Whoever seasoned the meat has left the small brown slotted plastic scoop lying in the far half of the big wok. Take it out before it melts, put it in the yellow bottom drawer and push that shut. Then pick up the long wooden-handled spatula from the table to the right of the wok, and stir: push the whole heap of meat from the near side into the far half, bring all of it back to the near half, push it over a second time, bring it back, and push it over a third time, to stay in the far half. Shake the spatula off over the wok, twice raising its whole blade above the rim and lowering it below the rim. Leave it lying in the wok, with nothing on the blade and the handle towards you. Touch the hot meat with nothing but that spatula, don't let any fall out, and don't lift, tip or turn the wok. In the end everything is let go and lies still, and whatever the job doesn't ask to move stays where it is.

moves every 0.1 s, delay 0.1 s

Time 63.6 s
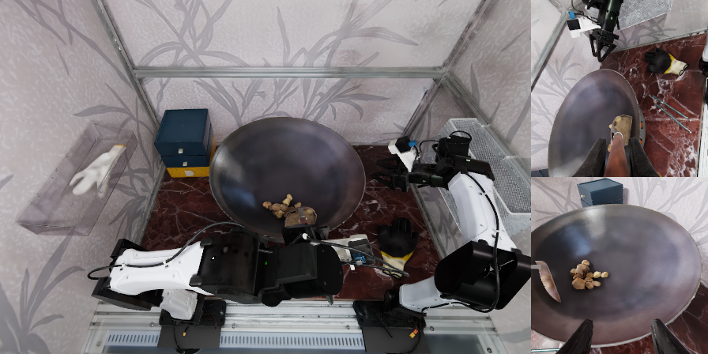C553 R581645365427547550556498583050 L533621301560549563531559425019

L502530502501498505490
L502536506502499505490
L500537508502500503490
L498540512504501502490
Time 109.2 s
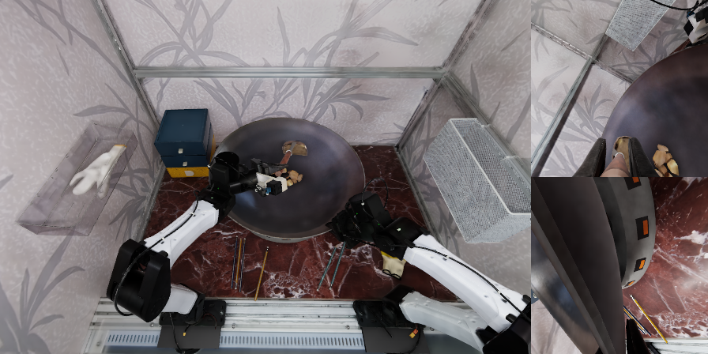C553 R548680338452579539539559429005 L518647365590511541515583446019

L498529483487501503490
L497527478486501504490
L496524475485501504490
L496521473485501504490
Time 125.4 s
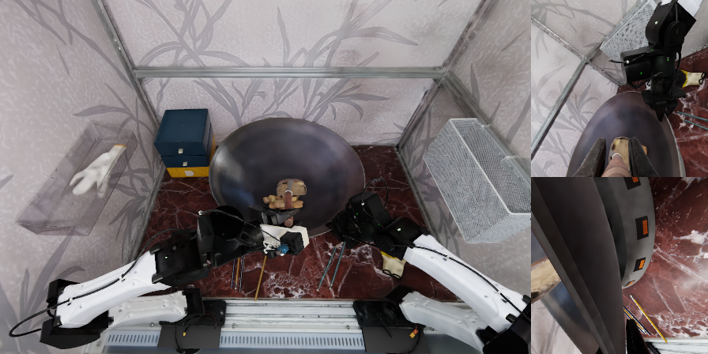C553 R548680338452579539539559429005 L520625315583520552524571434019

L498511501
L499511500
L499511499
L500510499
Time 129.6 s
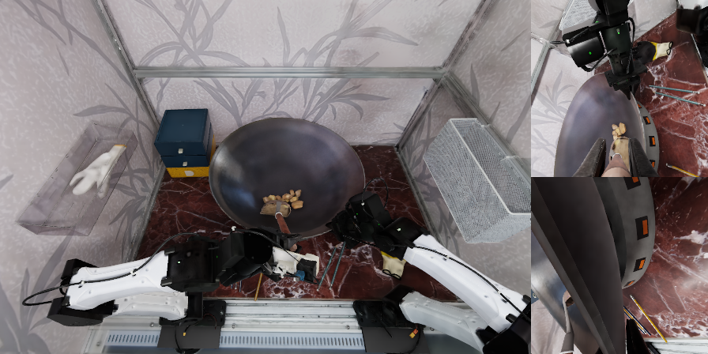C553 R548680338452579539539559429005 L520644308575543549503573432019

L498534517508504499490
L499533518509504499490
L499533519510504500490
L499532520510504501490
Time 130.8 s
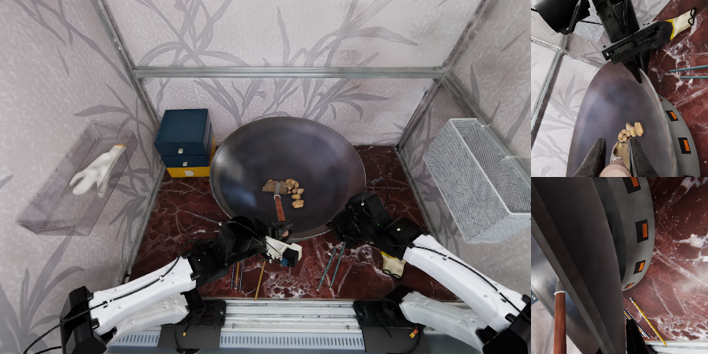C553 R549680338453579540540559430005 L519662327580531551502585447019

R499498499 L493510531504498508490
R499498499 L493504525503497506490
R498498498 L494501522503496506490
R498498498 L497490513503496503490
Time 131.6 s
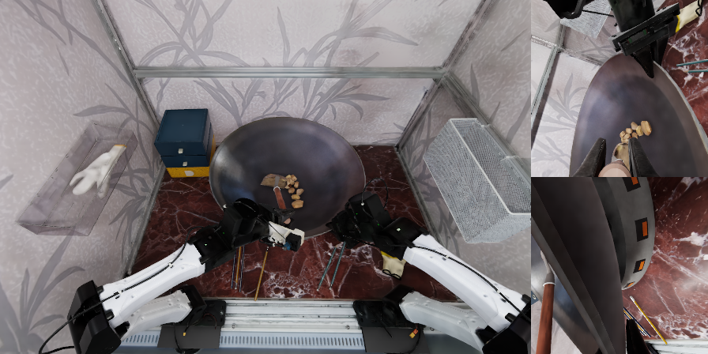C553 R548680338452579539539559429005 L520656334578534552499584446019

L500468499505498495490
L498484501504499497490
L498492500503500498490
L499492498503501498490
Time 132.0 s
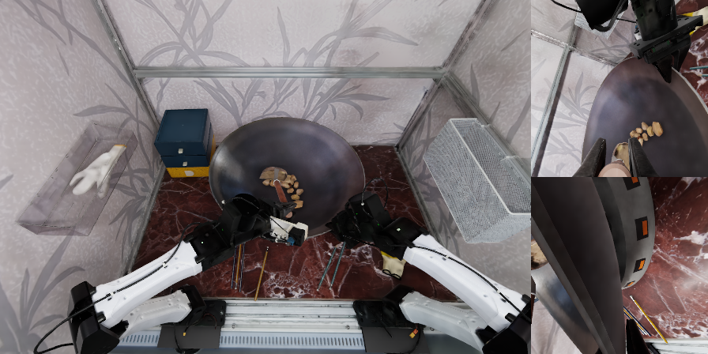C553 R548680338452579539539559429005 L521650335578531555503585448019

L500491498503502497490
L500491498503502497490
L500492498503502498490
L501494499502501498490
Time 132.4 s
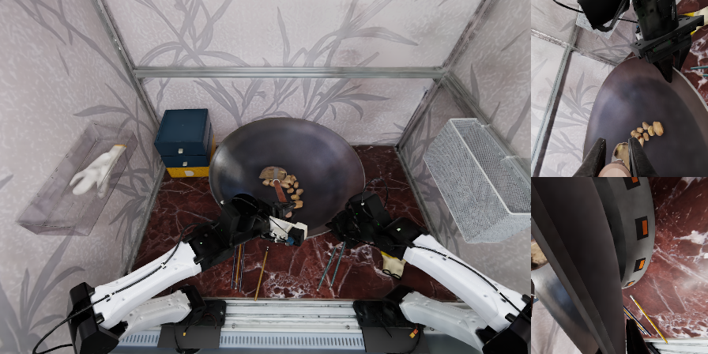C553 R548680338452579539539559429005 L520649335578530555503585448019

L501496499
L502497500
hold
hold
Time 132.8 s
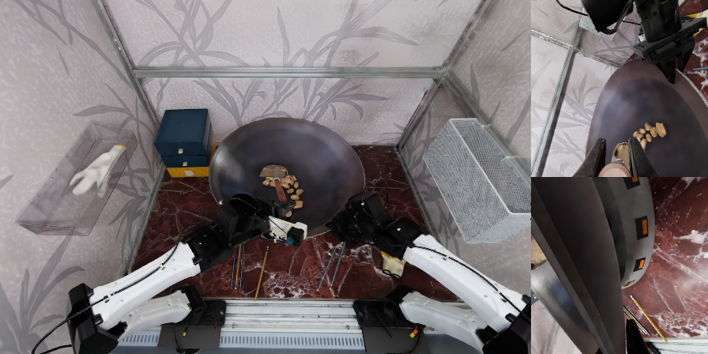C553 R548680338452579539539559429005 L520648335578529555504586449019

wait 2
L500502500
L500502500
L500502500
L500502500
L500502500
L500490488495499495490
L501477477491499489490
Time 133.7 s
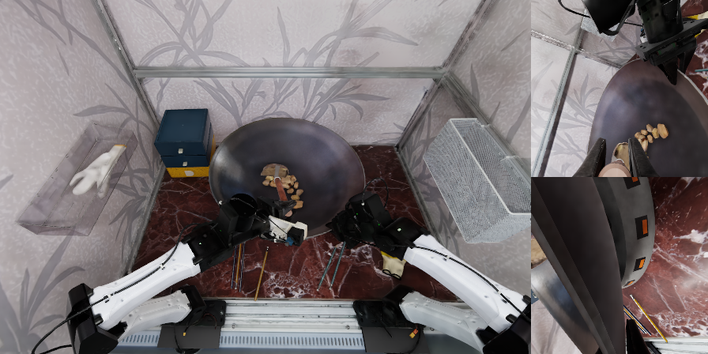C553 R548680338452579539539559429005 L521647334579528555505586450019

L500465467486498483490
L498458465484496480490
L496456469482494480490
L495459472481493480490
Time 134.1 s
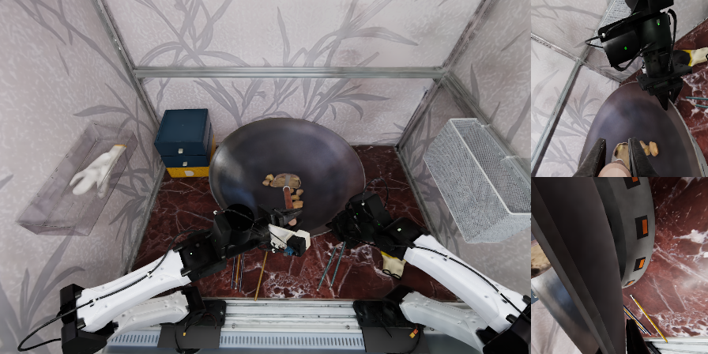C553 R548680338452579539539559429005 L524635320585518549518578441019

L495478475482492485490
L496496477484492489490
L497513484488492494490
L497524492491491498490
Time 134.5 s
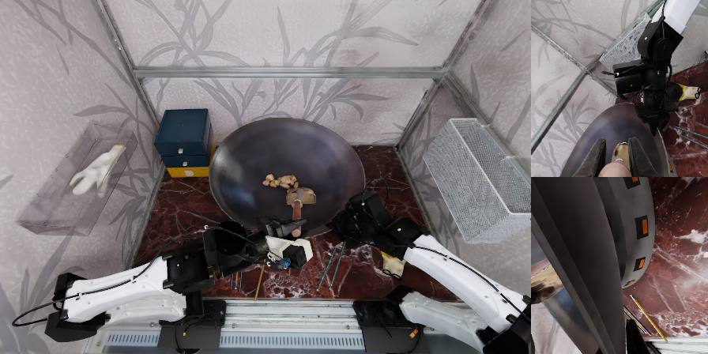C553 R548680338452579539539559429005 L525628309587511547528568432019

L499529497494491501490
L501526498496493503490
L503522502498496503490
L504521506499497502490
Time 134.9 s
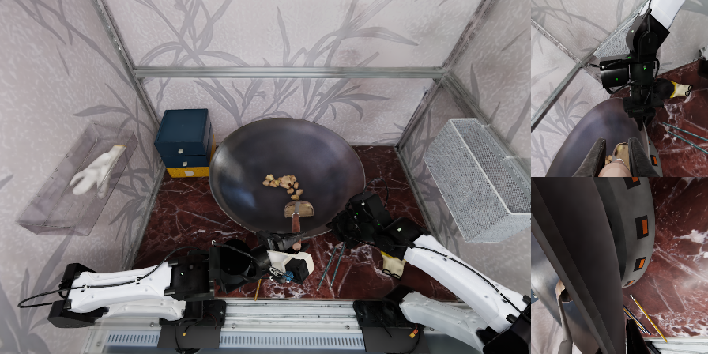C553 R548680338452579539539559429005 L526635306586514550529566431019

L505523513
L506525518499500503490
L505526528499500503490
L505525533500501503490
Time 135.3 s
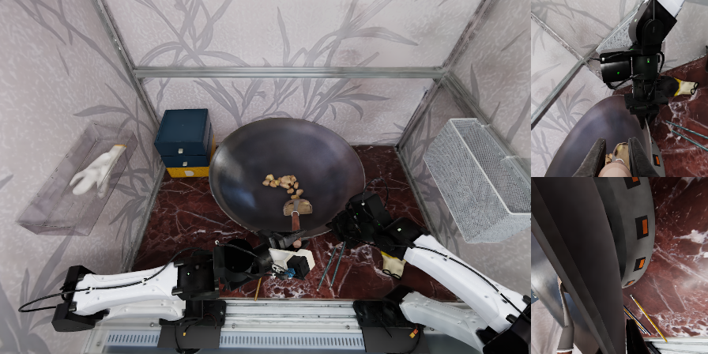C553 R548680338452579539539559429005 L526640312584514553532566432019

L505526529503502502490
L506525524506502501490
L507527518508502501490
L506526518509501501490
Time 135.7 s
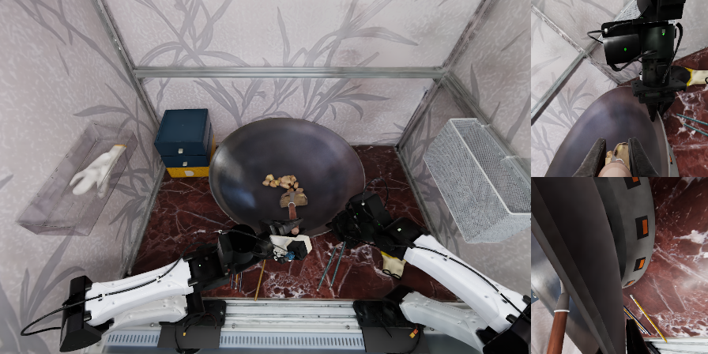C553 R548680338452579539539559429005 L527647321583513554531569435019

L505525521509500501490
L502525524509499502490
L501524527508499504490
L499524529508499506490
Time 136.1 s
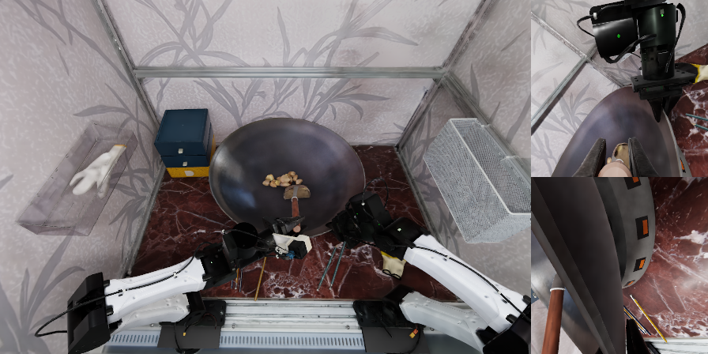C553 R548680338452579539539559429005 L529652326585508553531573439019

L497520533506498508490
L495517536504497509490
L494511533502497508490
L494506534501495508490
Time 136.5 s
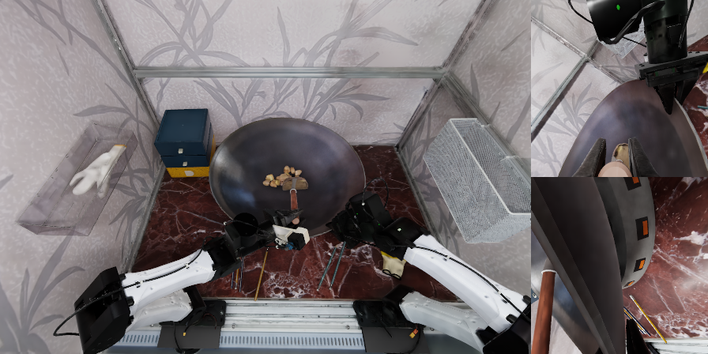C553 R548680338452579539539559430005 L528655334585508552528577443019

L494501528501495506490
L493498524501494506490
L492487516502494502490
L492476512502493499490
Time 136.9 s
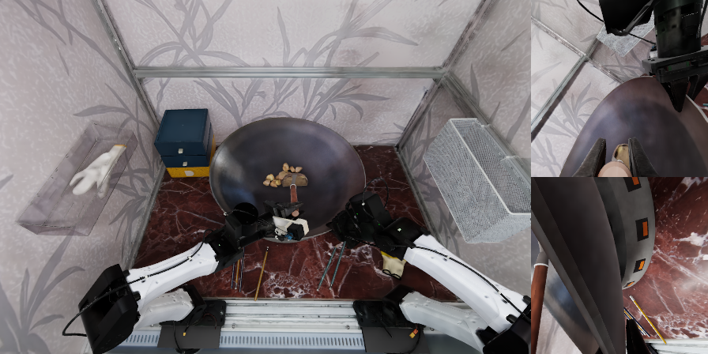C553 R549680338453579539540559430005 L529654338586510551526577442019

L489461506502493497490
L487446501503493494490
L487452501503493494490
L491467502503494496490
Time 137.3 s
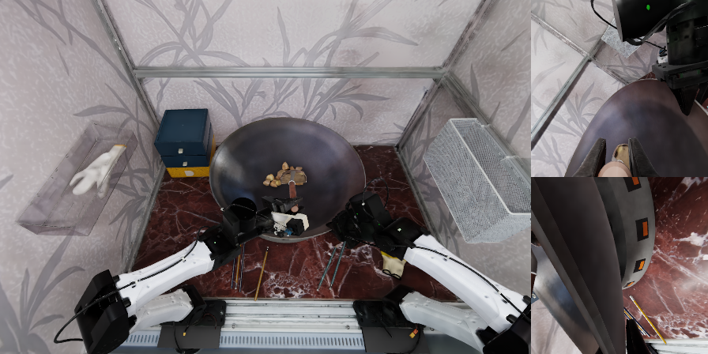C553 R549680338453579539540559430005 L527646339584507553529577443019

L495490503499496499490
L499504503497498502490
L500505502497499502490
L500503502497499502490
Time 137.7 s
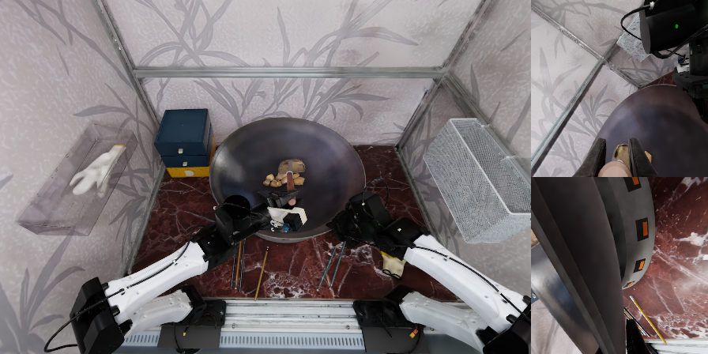C553 R549680338453579539540559430005 L525639339583503556534578447019

L500501502
hold
L500497501
L501497500
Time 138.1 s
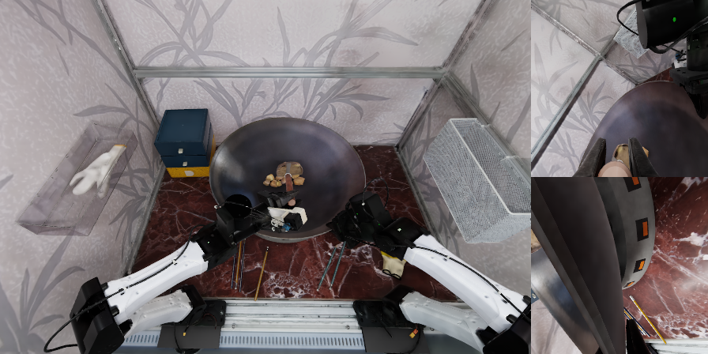C553 R549680338453579539540559430005 L525641340582506557532577445019

hold
hold
hold
hold
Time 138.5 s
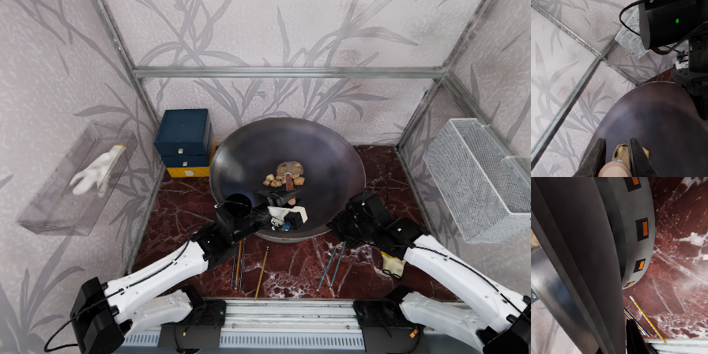C553 R549680338453579539540559430005 L525640340582506557533577445019

L501495509503504498490
L501489519507508496490
L498487531508509495490
L495484537510507495490
L496482522510507495490
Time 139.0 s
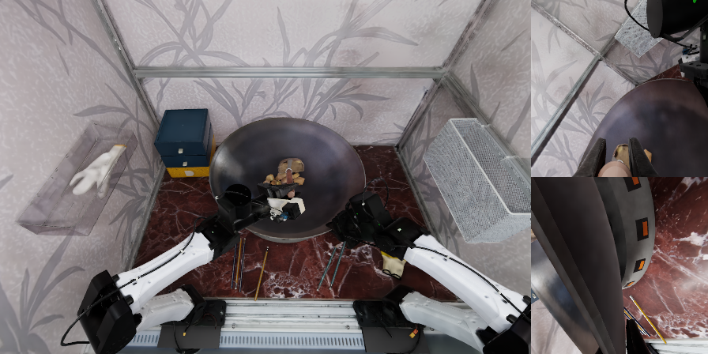C553 R549680338453579539540559430005 L524642348583506555532576444019

L498481520511507495490
L497482523511506495490
L497484520510504496490
L496497523507501498490
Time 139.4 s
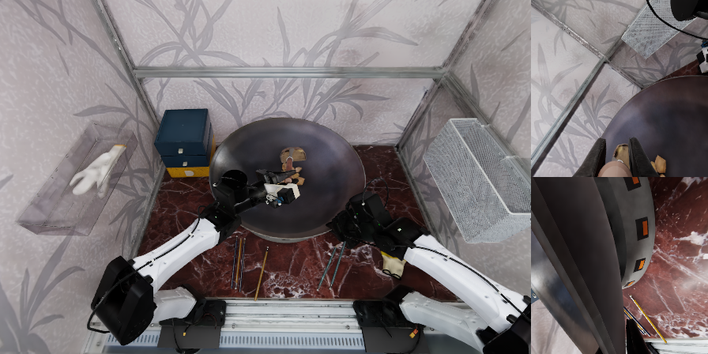C553 R549680338452579539539559430005 L523639360585500553533577446019

L498507523504500499490
L499507520504500500490
L499506516505500499490
L499501510508501497490
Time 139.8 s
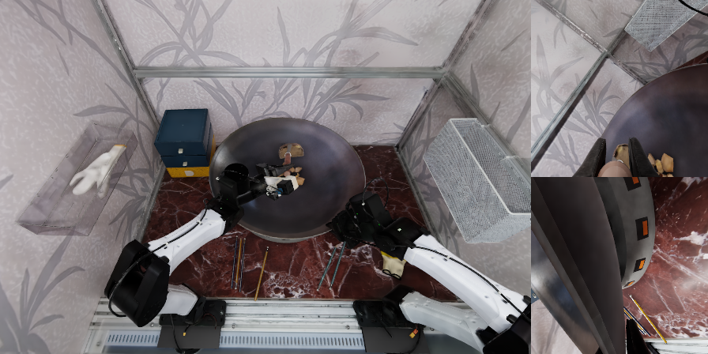C553 R549680338452579539539559430005 L524644365584502554533577445019

L500502505509501497490
L500510503507500499490
L498516494503500501490
L497522486499500502490
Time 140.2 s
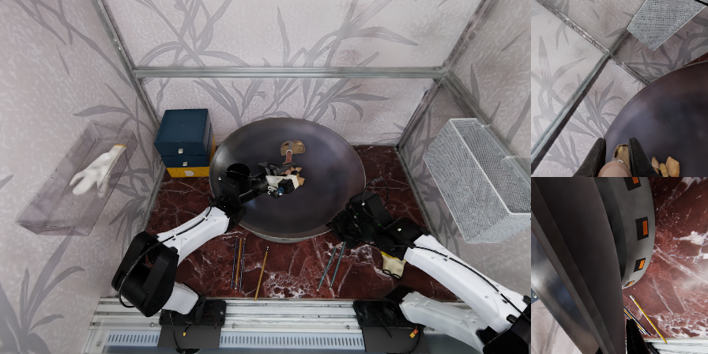C553 R549680338452579539539559430005 L525645368584498554535578448019

L498526481496501503490
L498523478494501503490
L498524475491502504490
L497528474487502504490
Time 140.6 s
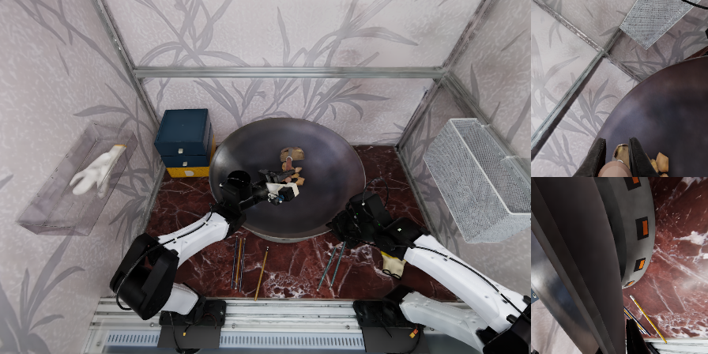C553 R548680338452579539539559430005 L525650364585501553533578446019

L497528473485503505490
L497531473482503506490
L497533472480504506490
L497535471478504506490
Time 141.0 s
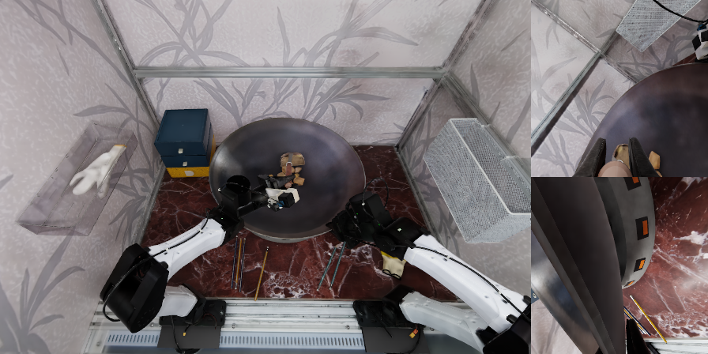C553 R548680338452579539539559430005 L525648357585503552532577444019

L497538471476504507490
L498540470474504507490
L498542470472504507490
L498543471470504508490
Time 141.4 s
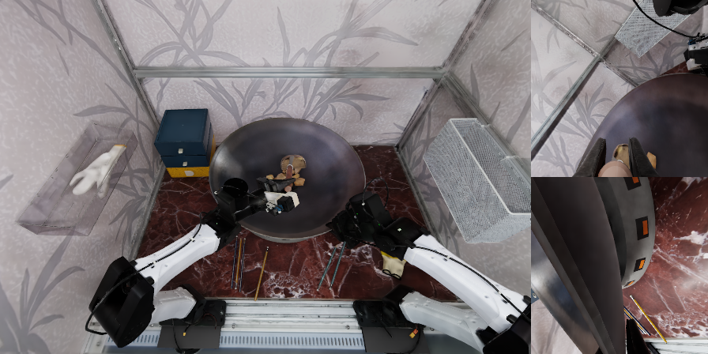C553 R548680338452579539539559430005 L524644351586503551531575442019

L498545473470504509490
L498544474469504509490
L498541474469504508490
L497537474469504508490
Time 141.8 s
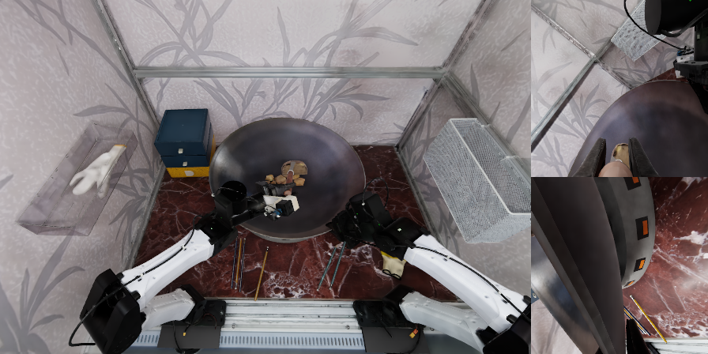C553 R548680338452579539539559430005 L524643346587507549530572438019

L497534473472503507490
L497534472472503507490
L498535471473503507490
L498534471474504507490
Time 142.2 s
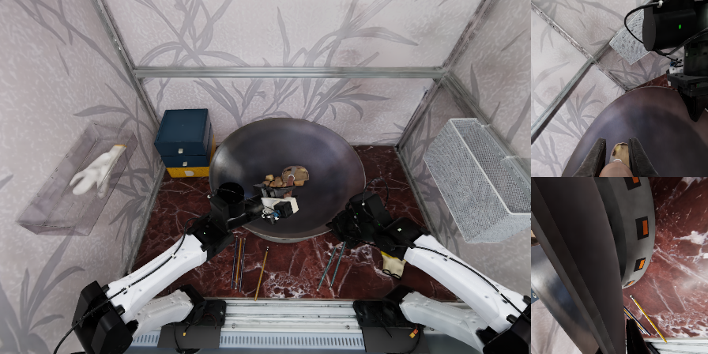C553 R548680338452579539539559430005 L523639341587508548530569434019

L500531474476504507490
L500528478479504506490
L498522489485502506490
L495505498493499503490
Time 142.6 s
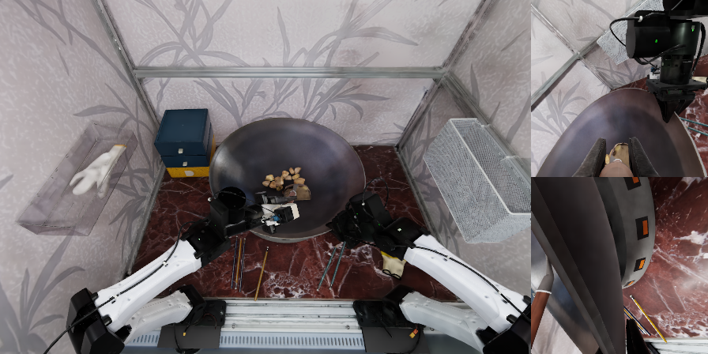C553 R548680338452579539539559430005 L523642333589516543526559424019

L493493504496498503490
L492483508499497502490
L490465512
L488453516501498501490
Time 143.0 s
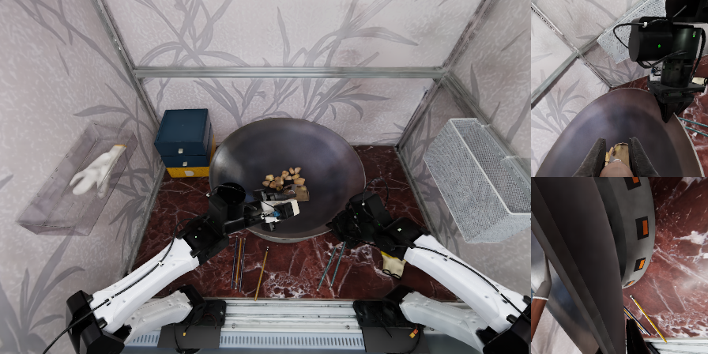C553 R548680338452579539539559429005 L522637334588518544527558423019

L491467511
L495489503
L499512497497502504490
L500521498495502505490
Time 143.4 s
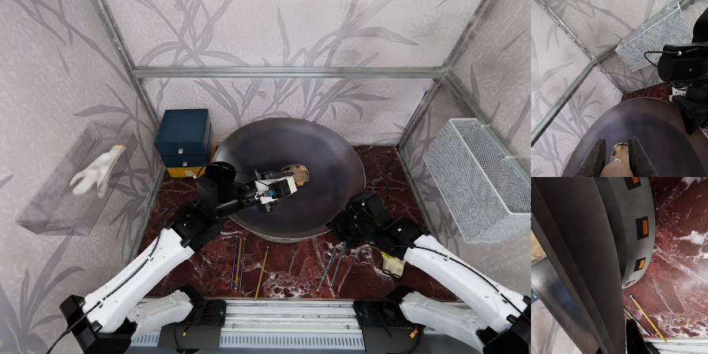C553 R548680338452579539539559430005 L520622338587514547531560426019

L499517499497502504490
L500513500498501503490
L500510500
L500506501
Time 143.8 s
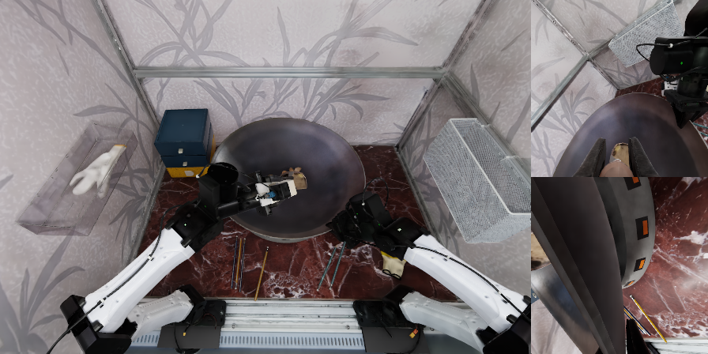C553 R548680338452579539539559429005 L520626337587518546528558424019

L500502501
hold
hold
hold
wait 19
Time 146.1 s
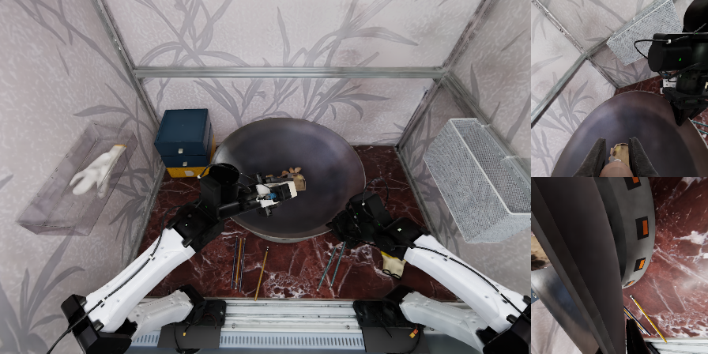C553 R548680338452579539539559429005 L520627337587519545527559424019

hold
hold
hold
hold
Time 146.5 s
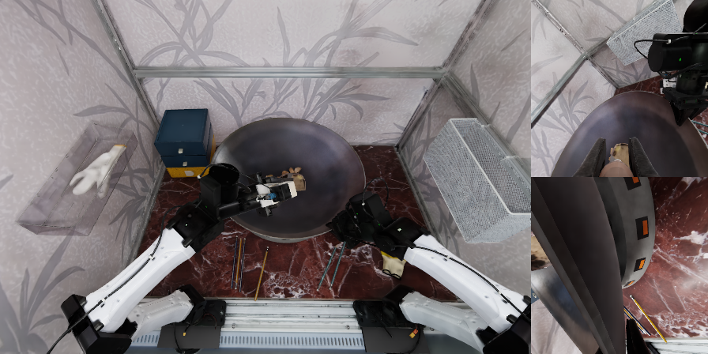C553 R548680338452579539539559429005 L520627337587519545527559424019

L500493506506501498490
L501487512512501496490
L502482518517501495490
L504479517519502494490
L505492523522501494490
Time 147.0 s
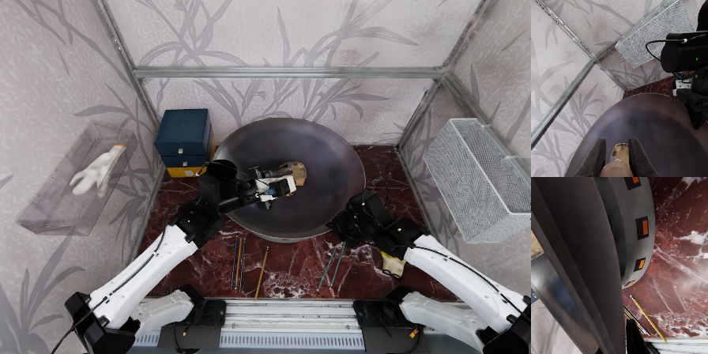C553 R548680338452579539539559429005 L520623343587511548531564430019

L504505529523500494490
L503509522518500496490
L502515519514500497490
L502515514514501496490
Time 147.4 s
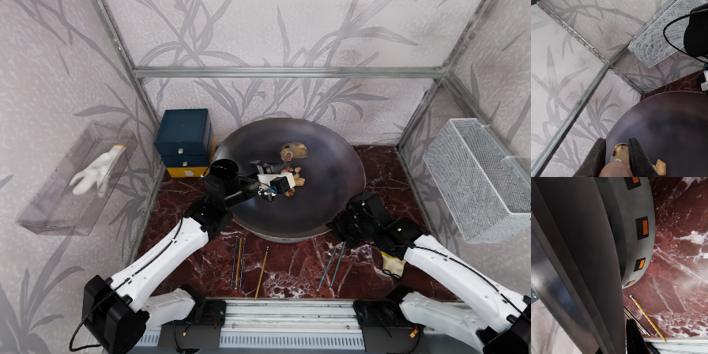C553 R548680338452579539539559429005 L521627353586501551534573441019

L502516513514502496490
L503523514508501499490
L503525513504501501490
L503525511501501501490
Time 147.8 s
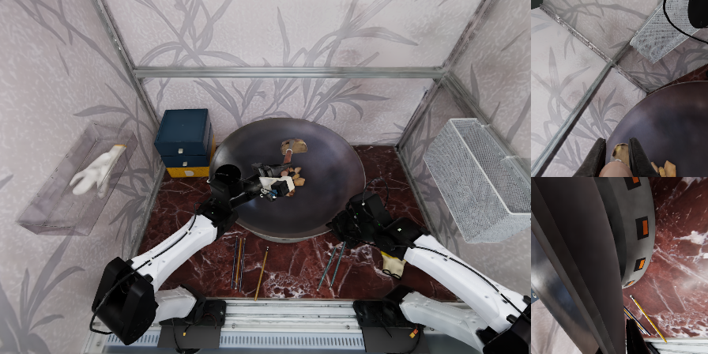C553 R548680338452579539539559429005 L522635359586497551536576446019

L504528512500501502490
L504525511
L504520509502501500490
L503518504501501500490
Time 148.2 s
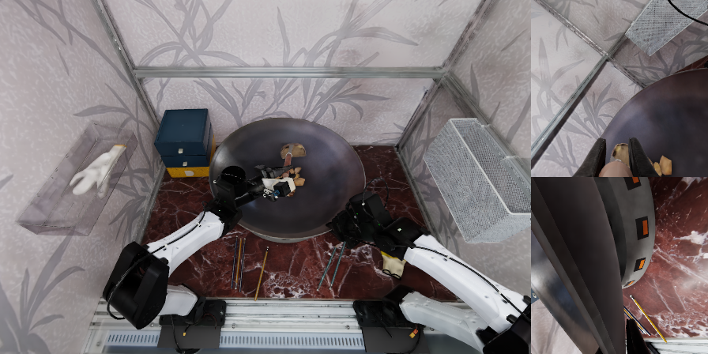C553 R548680338452579539539559429005 L523645364585500552534575444019

L503517501499501501490
L502518493496502502490
L501520486492503503490
L502525479489504504490
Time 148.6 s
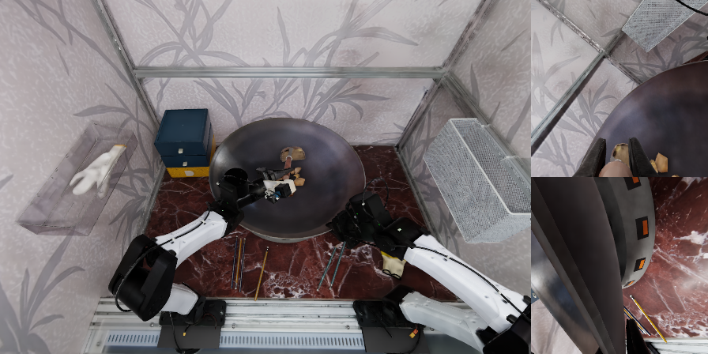C553 R548680338452579539539559430005 L523648365585500552534575443019

L502528474485504504490
L502534470481505506490
L503539468477505507490
L501537470476505507490
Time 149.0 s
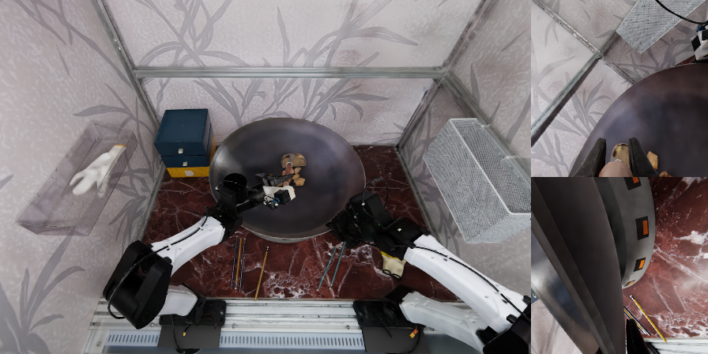C553 R548680338452579539539559430005 L523650358587503549532573440019

L500535471476504507490
L500533470476504507490
L500532470475504507490
L500531469475504507490
